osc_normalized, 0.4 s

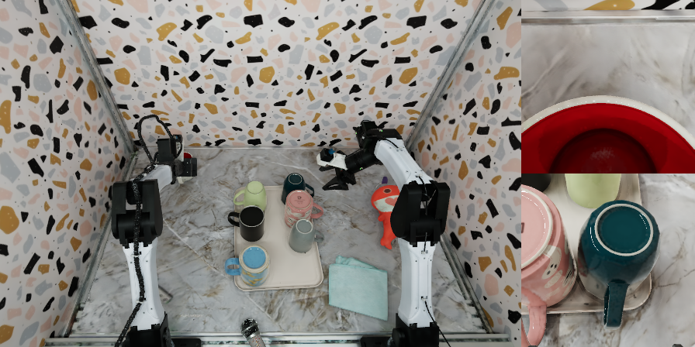R 478 -161 142, 6 70 -71, 100 1 9, 72. L 613 342 49, 71 -1 -70, -2 -100 1, 85. Camera -120 64 882, 64 -2 -77, -1 -100 1

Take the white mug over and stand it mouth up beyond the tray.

[-0.005, -0.001, 0.011, -0.001, -0.004, 0.006, -0.53, -0.001, -0.003, 0.001, 0.000, 0.000, 0.000, 0.09]
